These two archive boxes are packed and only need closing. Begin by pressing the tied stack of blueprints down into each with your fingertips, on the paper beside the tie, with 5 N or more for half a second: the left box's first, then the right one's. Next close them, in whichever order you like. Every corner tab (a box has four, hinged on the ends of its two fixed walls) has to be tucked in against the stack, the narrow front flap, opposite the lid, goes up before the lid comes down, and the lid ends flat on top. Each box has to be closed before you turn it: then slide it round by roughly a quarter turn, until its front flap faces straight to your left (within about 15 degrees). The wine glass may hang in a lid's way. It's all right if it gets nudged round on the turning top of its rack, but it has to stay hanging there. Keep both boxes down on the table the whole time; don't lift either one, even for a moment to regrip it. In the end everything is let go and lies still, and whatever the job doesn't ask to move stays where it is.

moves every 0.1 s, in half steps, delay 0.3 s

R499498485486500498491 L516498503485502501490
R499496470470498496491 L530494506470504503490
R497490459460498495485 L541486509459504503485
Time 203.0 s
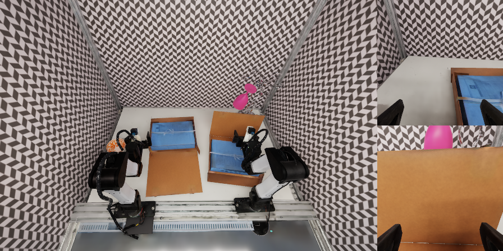C551 R588688399506508599600501494093 L429684393490511599599498510094

R494502454449496494490 L545488511453504508490
R493532456435494493486 L540520505440504510486
R491552451427494493490 L535544497433504512490
R491554444427492493485 L534540492432506514485
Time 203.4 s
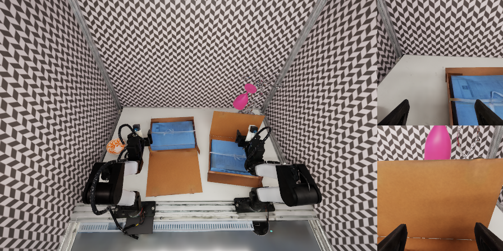C551 R588681395506513599600500494078 L434679394494518598600499507078

R489544437429492493490 L535526490436508515490
R490534436432490495486 L537518491441510514486
R488524433436490496490 L537522489438510515490
R488518433437490498485 L538528487438512515485
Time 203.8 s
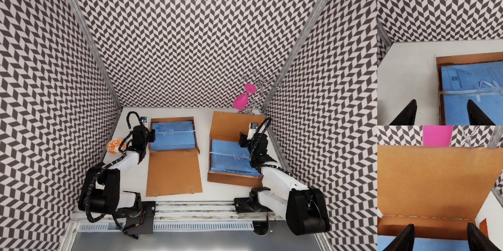C551 R588682389506539592600496495059 L442679397497543590600504502060

R491514432439490499490 L539524485439512514490
R491510432439490501485 L537518485441514512486
R491512430439490501490 L539516483442514510490
R492510428441492502485 L542514482441516508485
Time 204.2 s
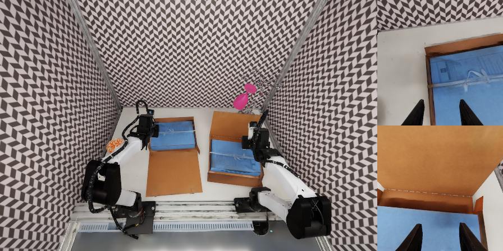C551 R588683382505561579600494498043 L448678399500562579600507495043

R492506428441494502490 L544512481439518505490
R495504431444494503486 L541512478442516504485
R496502436450496505491 L537512472446514503490
R497502440456496505495 L530514468453512503494
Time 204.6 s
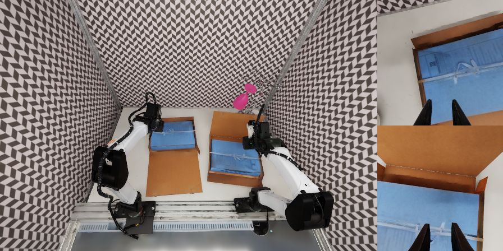C551 R586682373502581558600495504022 L456678401502581559599509485023

R497500453470496503500 L519512468465510503500
R496498461474496502490 L516510471470508501490
R497496465478498503490 L516506476472508501491
R497492470478498503500 L519502487475508500500
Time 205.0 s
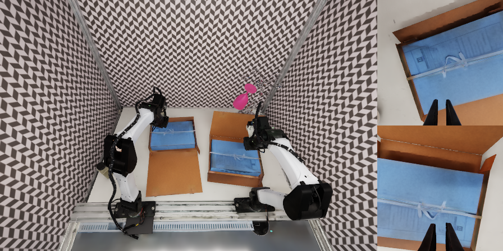C551 R586682366500592539600497506011 L462678402504591540597505478010

R497490472478498503500 L521504488475508500500
R497490470478498503500 L520506483473506499500
R498492474480498502500 L516506482477506501500
R497494476487498502500 L511506480481506500500
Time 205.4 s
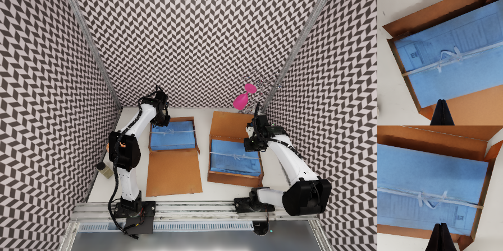C551 R586682363500595530600498507000 L463678402505595532597503476000

R497494482491498503500 L507508479485504501500
R499492485493498502500 L504504482489504501500
R497492489 L504504489493504502500
R499492491 L505504491493504502500
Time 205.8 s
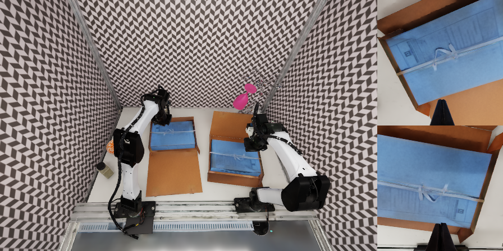C551 R586682360499597523600499507000 L466678401506597523597500474000

R498494493 L504504495
R497496495 L503504497
R499498496
hold
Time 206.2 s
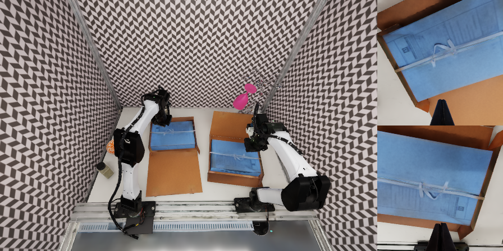C551 R586681359499598521600500507000 L466678400506598521596500473000

hold
hold
hold
R501510498498500499500 L502528494496500501500
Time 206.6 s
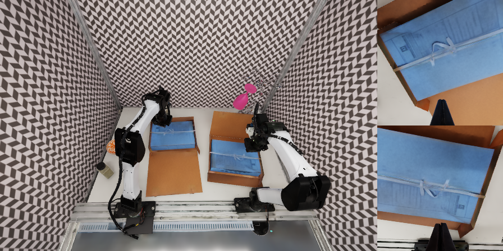C551 R585681358498598520600500508000 L466679399505598519596500472000

R498522493496500501500 L502558486488500504500
R498524493 L501562485486500504500
R497534489492498499500 L501576484484500505500
R497540489492498499500 L501584484484500505500
R497536491492498499500 L501572485486500504500
R497538491492498499500 L501578484484500505500
R497538491494498500500 L501582484484500505500
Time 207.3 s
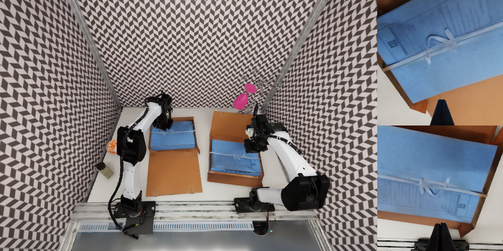C551 R585682358498598518600501508000 L467686397504599513596500471000

R497536491494498500500 L499570483486500504500
R496538488492498499500 L499558485491500503500
R495540490492498499500 L498540493
R494548485490498499500 L499532497
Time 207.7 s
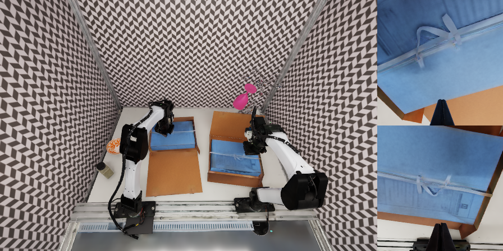C551 R585686356498599515600501508000 L467696395501600504596500471000

R493550483490496499500 L499532497
R492550485490496499500 L499534496
R492548485490496499500 L497536495
R493536489494496500500 L497530495
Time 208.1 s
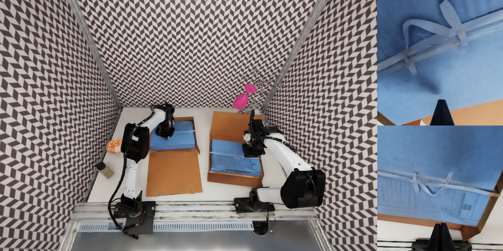C551 R585692354499600510600501508000 L467704393500600501595500470000

R493534489494496498500 L498532493
R491532489494496498500 L496532492
R492534487492496499500 L496536492
R494528487494498500500 L496536492
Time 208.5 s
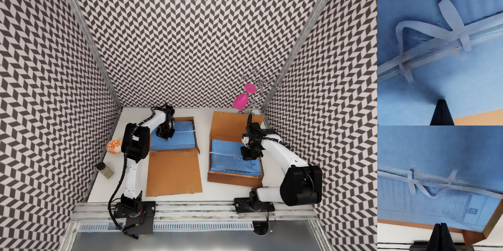C551 R585697353499600506600501509000 L467706393500600501595500470000

R496526488494498498500 L496536492
R496526486 L496534492
R494530485494498500500 L496534492
R495532484492498499500 L496534492
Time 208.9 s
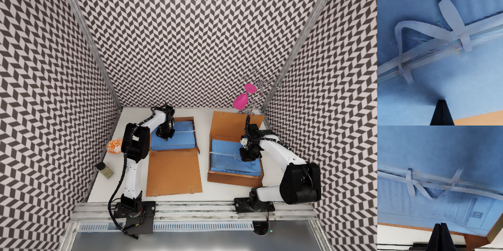C551 R584700352499600504599501510000 L467707394500600501595500470000

R494526485492498499500 L496532492
R496520488 L496532492
R495516490 L496532492
R495514490 L496532492
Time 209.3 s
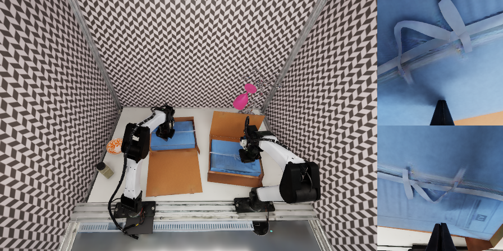C551 R584702351499600502599501510000 L467707394500600502595500470000

R496514488 L496532492
R496512488 L496532492
R495510490 L496532492
R497506495 L496532492
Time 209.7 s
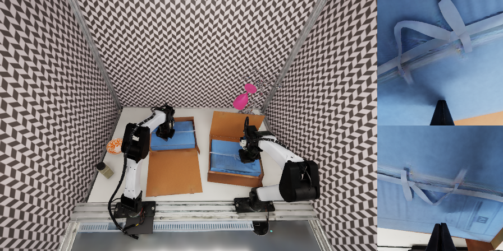C551 R584703351499600502599501510000 L467707394500600502595500470000

R499504497 L496532492
L496532492
L496532492
L496532492
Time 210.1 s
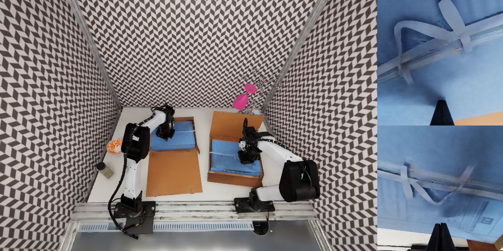C551 R584704350499600500599501512000 L467707394500600502595500470000

L496532492
L496532492
R500506500 L496502492
R499512502 L496472492
R499516502 L498452493
R501518504 L513436479497496501500
R501516504 L526432458495494503500
R501514504 L528442448493492502500
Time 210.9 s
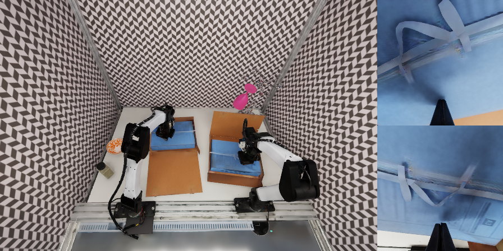C551 R584705350499600500599501511000 L467706394500600502595500470000

R501514504 L537450438497488501500
R501518504 L540456435502484501500
R499520502 L543466434504482499500
R499526502 L546478429502482501500
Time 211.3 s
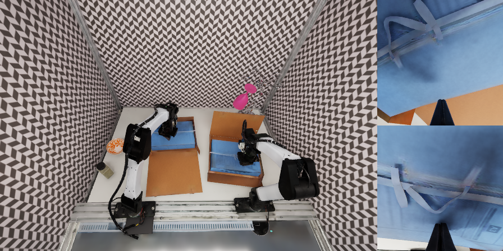C551 R584708350499600499599501511000 L472699390499600499595500469000

R499532502 L548488431502482501500
R499536502 L543490438502482501500
R499534502 L546490437503482499500
R499532502 L548486438505482497500
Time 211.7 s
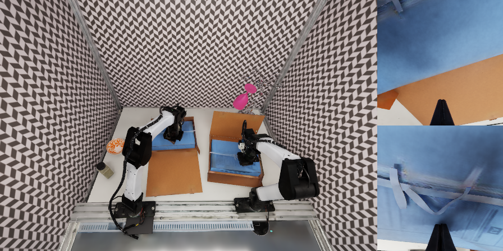C551 R584708350499600499599501511000 L480696381499600499596500472000

R499532502 L545486441505482497500
R499532502 L547486440505482497500
R499532502 L549488440505482497500
R499532502 L544488443505482497500
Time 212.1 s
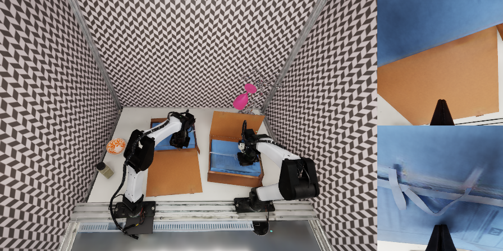C551 R584708350499600500599501511000 L491697370498600497597501475000

R499532502 L545488441505482497500
R499532502 L547488440505482497500
R499532502 L544488443503482499500
R499532502 L545488441503482499500
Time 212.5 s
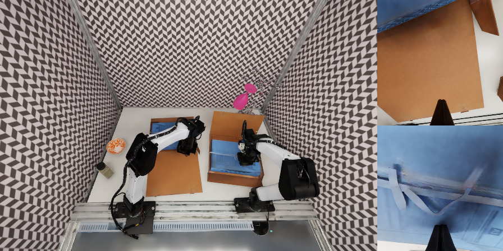C551 R584708350499600500599501511000 L500697360498600498598501478000

R499532502 L543488445503482499500
R499532502 L544490449503482499500
R499532502 L530490468503484499500
R499532502 L523494476503484499500
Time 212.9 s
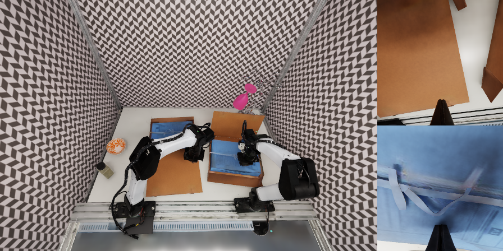C551 R584708350499600500599501511000 L509697350499600499598501481000

R499532502 L518500478501484503500
R499532502 L518502478501486503500
R499532502 L520502479501490503500
R499532502 L510504482501490504500
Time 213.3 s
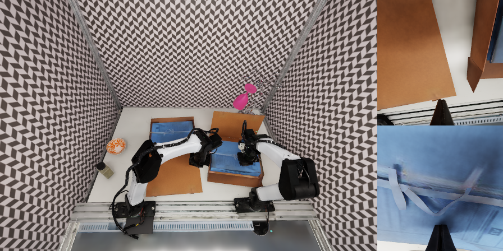C551 R584708350499600500599501511000 L516696343501600500599499484000

R499532502 L508502488501490504500
R499532502 L506502489501490504500
R499532502 L504502489501492504500
R499532502 L502502488501492504500
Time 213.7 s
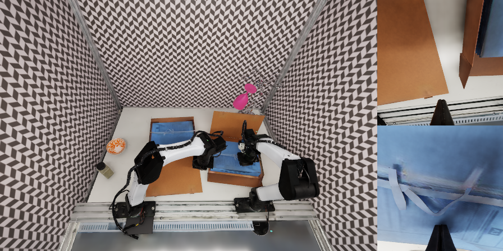C551 R584708350499600500599501511000 L520696340501600500599499487000

R500532500 L499502491501492504500
R499532502 L496502494501494504500
R499532502 L492502499501494504500
R499532502 L491502501501494504500
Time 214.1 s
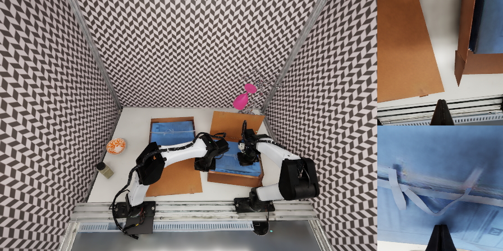C551 R584708350499600500599501511000 L522696338502600500599498488000

R499532502 L491502501501494504500
R499532502 L491502501501496504500
R500532500 L491502501
R500532500 L493502502
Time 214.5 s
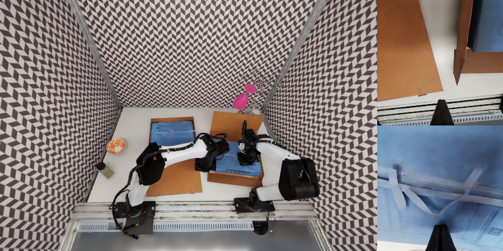C551 R584708350499600500599501511000 L522696337502600500599498489000

R499532502 L495502503
R500532500 L497502503
R499532502
R499532502
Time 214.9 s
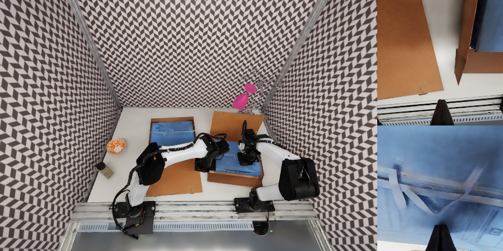C551 R584708350499600500599501511000 L522696337501600500600499491000

R499532502
R499532502
R502502501500496500500 L499506497
R502472501500490500500 L496510494
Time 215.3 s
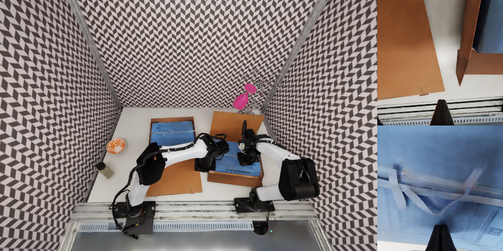C551 R584708350499600500599501511000 L521696337500600500600500491000

R502452501500486500500 L494514492
R518434489500486500500 L494520492
R535424476502488501500 L498520493
R541432465500490500500 L501516496
R554454450498498499500 L501516496
R559474442496504499500 L501516496
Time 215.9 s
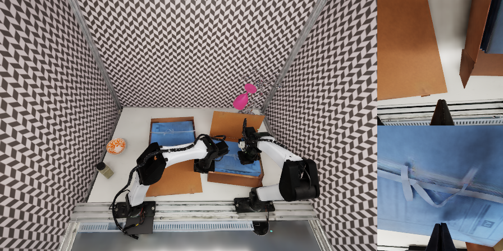C551 R584705350499600500599501515000 L520698337498600500600502491000

R562486440496508499500 L501516496
R564494433496512499500 L501518496
R564496433496516501500 L501520496
R560496438496516501500 L501520496
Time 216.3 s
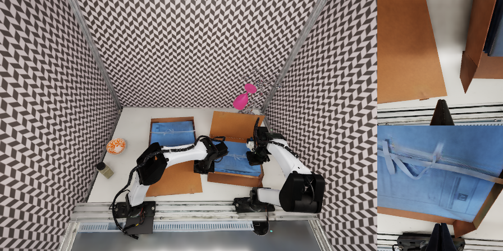C551 R593697344499600502599501511000 L520701336499600500600501491000

R558496439497520501500 L501522496
R559498437497522501500 L501524496
R547498446497518501500 L501524496
R541516452497510501500 L501526496
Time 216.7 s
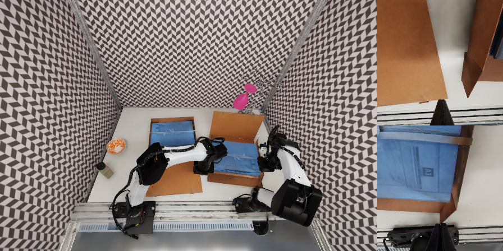C551 R604697335499600502600501496000 L520703336499600500600501491000

R535532459497502501500 L501528496
R533540463500502500500 L499528496
R525540483503494499500 L499526496
R515538501503486497500 L499522496
